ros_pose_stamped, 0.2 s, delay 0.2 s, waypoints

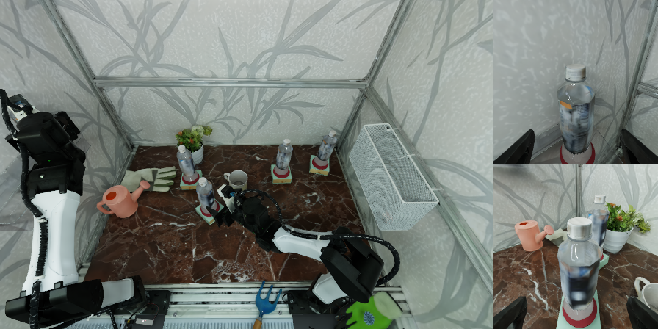R 291 39 198, 62 76 -20, 77 -63 0, 94. L 335 494 510, 62 79 -1, 79 -62 -1, 84. Camera -114 -55 896, 63 -1 -77, 0 -100 1
right_pose: {position: {x: 0.2908, y: 0.0389, z: 0.1979}, orientation: {x: -0.700, y: -0.332, z: -0.573, w: 0.269}}
right_gripper: {position: 0.0942}
left_pose: {position: {x: 0.3346, y: 0.4939, z: 0.5097}, orientation: {x: -0.639, y: -0.308, z: -0.632, w: 0.311}}
left_gripper: {position: 0.0840}

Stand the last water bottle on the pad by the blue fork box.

right_pose: {position: {x: 0.2891, y: 0.0364, z: 0.1989}, orientation: {x: -0.704, y: -0.332, z: -0.569, w: 0.264}}
right_gripper: {position: 0.0950}
left_pose: {position: {x: 0.3349, y: 0.4938, z: 0.5097}, orientation: {x: -0.639, y: -0.306, z: -0.635, w: 0.308}}
left_gripper: {position: 0.0846}
